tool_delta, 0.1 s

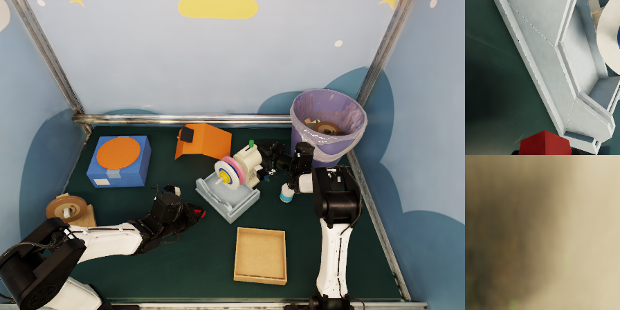R 119 772 675, -77 13 62, -9 -99 9, 51. L -103 816 433, 52 61 60, 68 -72 13, 32. Camera 882, 1 76 64, 100 -2 0

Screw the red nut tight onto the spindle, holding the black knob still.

R500500500500500500459 L527542505467511506468
